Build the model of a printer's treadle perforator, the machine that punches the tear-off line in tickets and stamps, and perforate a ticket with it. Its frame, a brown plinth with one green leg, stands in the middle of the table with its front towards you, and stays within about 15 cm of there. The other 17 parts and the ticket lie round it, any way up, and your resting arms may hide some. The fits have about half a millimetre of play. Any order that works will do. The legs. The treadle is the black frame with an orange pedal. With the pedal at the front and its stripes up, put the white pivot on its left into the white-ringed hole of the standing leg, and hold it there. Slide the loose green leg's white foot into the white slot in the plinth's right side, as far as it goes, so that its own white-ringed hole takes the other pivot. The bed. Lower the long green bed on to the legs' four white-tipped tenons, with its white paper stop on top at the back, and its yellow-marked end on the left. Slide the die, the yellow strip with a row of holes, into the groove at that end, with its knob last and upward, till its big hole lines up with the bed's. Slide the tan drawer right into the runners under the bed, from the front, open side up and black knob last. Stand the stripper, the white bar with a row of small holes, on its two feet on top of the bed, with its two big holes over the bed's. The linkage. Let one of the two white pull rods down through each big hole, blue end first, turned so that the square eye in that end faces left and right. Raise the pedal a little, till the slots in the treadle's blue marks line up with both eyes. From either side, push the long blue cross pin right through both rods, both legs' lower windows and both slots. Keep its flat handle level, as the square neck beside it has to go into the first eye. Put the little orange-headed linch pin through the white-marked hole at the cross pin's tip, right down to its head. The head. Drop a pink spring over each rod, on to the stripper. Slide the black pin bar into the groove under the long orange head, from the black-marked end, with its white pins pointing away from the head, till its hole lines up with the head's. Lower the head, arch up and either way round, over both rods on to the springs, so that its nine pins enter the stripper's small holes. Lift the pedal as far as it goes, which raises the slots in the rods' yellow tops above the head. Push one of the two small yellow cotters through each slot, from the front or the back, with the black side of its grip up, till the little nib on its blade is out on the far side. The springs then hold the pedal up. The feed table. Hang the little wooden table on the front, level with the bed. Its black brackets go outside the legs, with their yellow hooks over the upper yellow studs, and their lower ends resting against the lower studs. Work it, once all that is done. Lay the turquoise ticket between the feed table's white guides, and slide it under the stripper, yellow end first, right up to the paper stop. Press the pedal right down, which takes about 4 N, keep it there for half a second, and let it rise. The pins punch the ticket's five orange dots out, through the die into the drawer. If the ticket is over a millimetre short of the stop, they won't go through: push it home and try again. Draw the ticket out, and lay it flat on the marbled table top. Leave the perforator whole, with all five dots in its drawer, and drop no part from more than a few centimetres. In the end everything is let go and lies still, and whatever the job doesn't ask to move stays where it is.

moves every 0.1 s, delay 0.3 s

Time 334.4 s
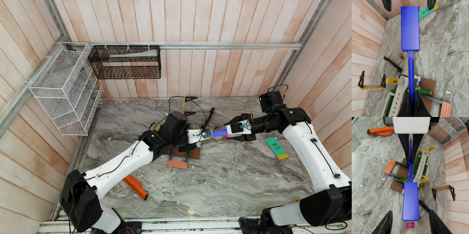C550 R551651359425563521484452586050 L526661360566559545516548414007

L499502499
hold
hold
hold
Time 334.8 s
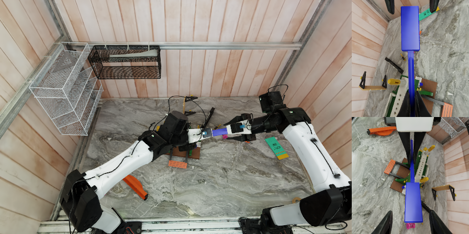C550 R551651359425563521484452586050 L526661361567559546517548414007

hold
hold
hold
R494502505501503497500
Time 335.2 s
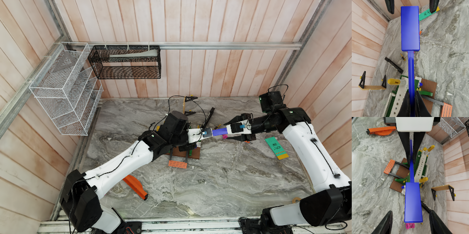C550 R551651359425563522484452586050 L526661361567559546517548414007

R488503509502505495500
R487503510502506495500
R490505510501506496500
R493506510501505497500
R494507508501504498500
R495510505499502499500
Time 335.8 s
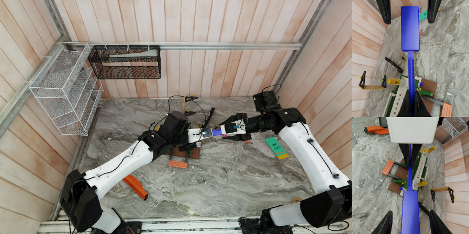C550 R547651360427565523483451585050 L526661361567559546517548414007

R497512502
R497513500497501498500
R497513499497500498500
R497511499
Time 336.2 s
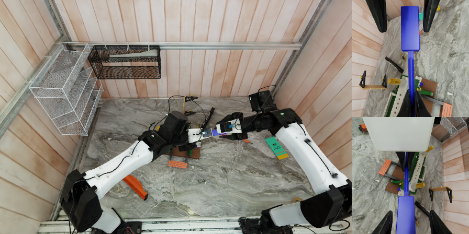C550 R544652361428565525484450585050 L526661361567559546517548414007

R500510500
R501508500
R502507501
R501506501
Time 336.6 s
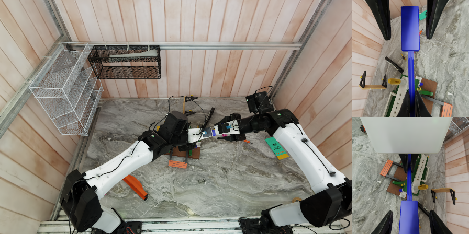C550 R543654361429566524483451586050 L526661361566559546517548414007

R502506501
R501505501
R501503500
hold
